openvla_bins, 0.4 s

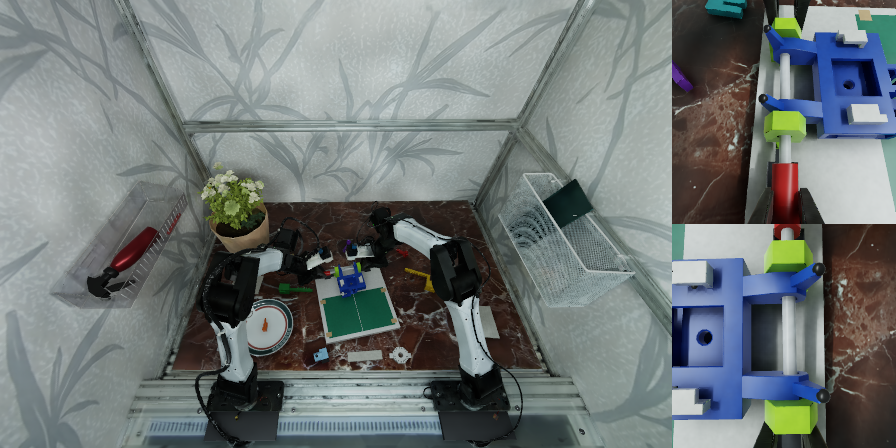R 98 152 998, -48 64 60, -20 -75 63, 15. L -48 174 973, 71 33 62, 22 73 -65, 16. Camera 902, -1 -64 -77

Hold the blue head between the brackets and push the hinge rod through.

128 128 128 128 128 128 40 127 128 128 129 128 130 0
